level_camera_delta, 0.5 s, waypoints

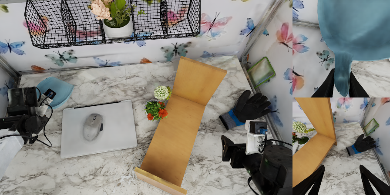R 289 582 164, -2 57 82, 100 0 3, 85. L -428 642 264, -51 76 41, 68 65 -34, 30. Camera 767, 0 88 47, 100 0 0

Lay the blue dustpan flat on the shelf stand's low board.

R532488472502516501499 L640420460506525494470
